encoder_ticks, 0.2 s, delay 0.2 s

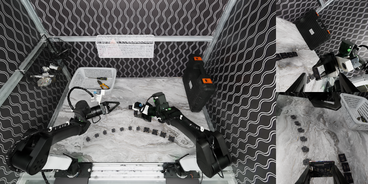R joints 26 79 50 -15 -39 -44, 280 -52 175, 23 81 -53, 97 -15 19, 37. L joints -21 80 30 53 47 -57, 302 63 242, 39 -92 3, -53 -20 82, 56. Camera -125 -62 879, 63 0 -78, 0 -100 0
2346,2946,2621,1883,1604,1545,37,1807,2961,2388,2653,2586,1399,56

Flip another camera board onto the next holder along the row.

2437,3016,2734,1633,1822,1557,31,1839,2918,2375,2502,2549,1511,57
